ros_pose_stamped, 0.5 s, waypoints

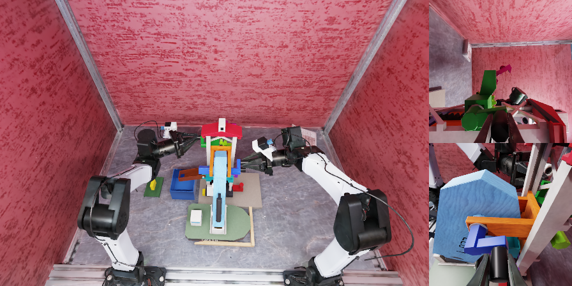R 337 -73 246, 1 96 -29, 100 0 4, 19. L 439 121 264, 46 -89 0, -1 0 100, 17. Camera -122 37 898, 65 1 -76, 2 -100 1
right_pose: {position: {x: 0.3372, y: -0.0726, z: 0.2458}, orientation: {x: -0.560, y: -0.577, z: -0.432, w: 0.408}}
right_gripper: {position: 0.0191}
left_pose: {position: {x: 0.4386, y: 0.1206, z: 0.2635}, orientation: {x: 0.688, y: 0.162, z: 0.169, w: 0.687}}
left_gripper: {position: 0.0175}

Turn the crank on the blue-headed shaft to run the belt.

right_pose: {position: {x: 0.3332, y: -0.0727, z: 0.2118}, orientation: {x: -0.593, y: -0.569, z: -0.403, w: 0.403}}
right_gripper: {position: 0.0163}
left_pose: {position: {x: 0.4417, y: 0.1208, z: 0.2617}, orientation: {x: 0.688, y: 0.173, z: 0.173, w: 0.683}}
left_gripper: {position: 0.0000}
